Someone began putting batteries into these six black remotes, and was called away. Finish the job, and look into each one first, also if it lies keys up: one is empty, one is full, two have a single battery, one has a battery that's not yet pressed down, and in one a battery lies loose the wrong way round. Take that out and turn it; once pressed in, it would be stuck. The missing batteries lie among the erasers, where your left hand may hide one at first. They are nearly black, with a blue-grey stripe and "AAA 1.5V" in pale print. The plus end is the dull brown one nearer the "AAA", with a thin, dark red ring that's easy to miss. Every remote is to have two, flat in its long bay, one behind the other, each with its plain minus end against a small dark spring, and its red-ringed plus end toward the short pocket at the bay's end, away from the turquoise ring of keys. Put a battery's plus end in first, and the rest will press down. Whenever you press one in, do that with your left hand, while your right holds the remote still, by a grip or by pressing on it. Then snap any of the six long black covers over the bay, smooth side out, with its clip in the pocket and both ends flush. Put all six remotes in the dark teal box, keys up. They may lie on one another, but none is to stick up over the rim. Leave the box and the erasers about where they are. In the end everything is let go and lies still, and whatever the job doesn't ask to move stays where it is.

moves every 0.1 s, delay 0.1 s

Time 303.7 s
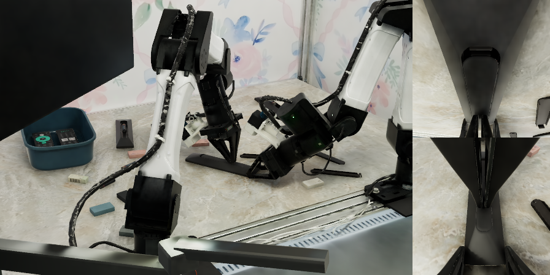C524 R531656560432561541551498586043 L520655566532593485546499589000

R496488500498500505490 L476464480514498496500
R492476500496501510490 L476458485523496494500
R489470500491503516490 L481456495531496492514
R485464501487505522490 L486458503535496492506
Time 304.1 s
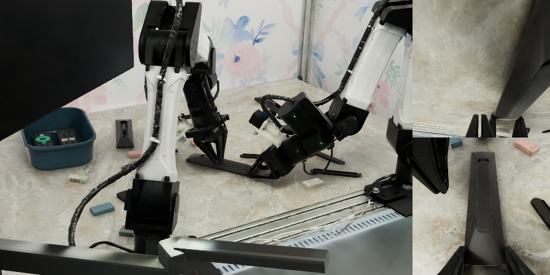C524 R532656560432561540550499587043 L512651555534593490542494590001

R480459502483508527490 L487462506536496491514
R476454503481509531490 L487463506536496491509
R472448504480510534490 L487461507536496491523
R470443505480511537490 L487459507537496491516
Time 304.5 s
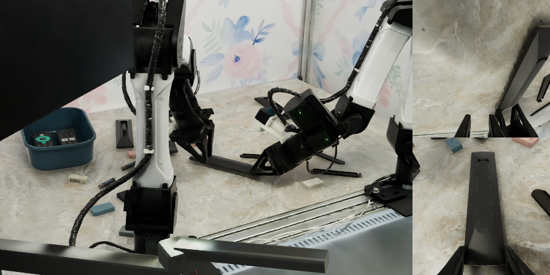C524 R533655559429561534553516583043 L505646550539591516535470588020

R467438505480511539490 L487458508537497491524
R465432506480512540490 L487457507537497491516
R466435507486509536490 L494462511529500493524
R466434508486510536490 L494461509530500494516
